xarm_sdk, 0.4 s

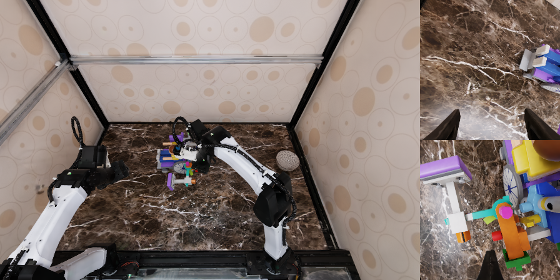R 318 -13 195, 14 29 -95, 97 -22 7, 0. L 289 304 191, 55 0 -84, 38 -89 25, 74. Camera -109 -58 888, 64 -1 -77, 0 -100 1
right.set_servo_cartesian([317.8, -13.4, 194.6, 175.7, -18.1, 78.5])
right.set_gripper_position(0)
left.set_servo_cartesian([288.6, 304.0, 190.7, 163.6, -29.3, 31.6])
left.set_gripper_position(662)

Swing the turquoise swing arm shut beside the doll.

right.set_servo_cartesian([308.9, -7.6, 176.2, 178.3, -16.9, 80.3])
left.set_servo_cartesian([277.8, 322.4, 209.2, 177.9, -48.2, 5.7])
left.set_gripper_position(666)
